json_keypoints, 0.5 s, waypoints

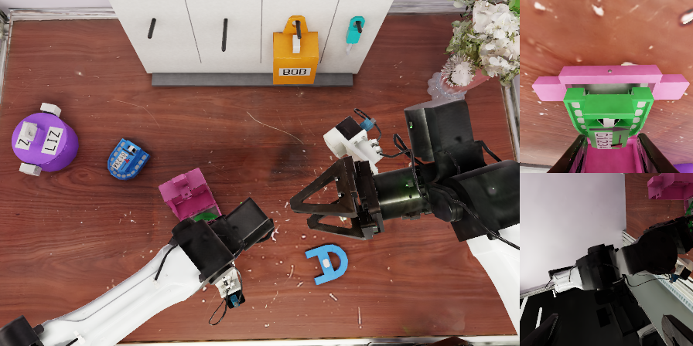R 242 -68 313, -13 95 -30, -14 -31 -94, 90. L 237 89 56, 25 12 -96, -41 91 1, 46. Camera 159 2 859, 24 -1 -97, -2 -100 1
{"right": {"points": [258.2, -182.0, 348.2, 249.8, -51.3, 364.2, 234.4, -85.6, 261.3]}, "left": {"points": [206.9, 74.7, 170.9, 223.7, 119.3, 55.9, 250.8, 59.5, 55.4]}}

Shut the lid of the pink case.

{"right": {"points": [258.3, -182.0, 348.1, 249.8, -51.2, 364.7, 234.3, -85.7, 260.9]}, "left": {"points": [209.3, 76.6, 252.9, 210.6, 109.4, 132.8, 263.0, 69.9, 140.9]}}
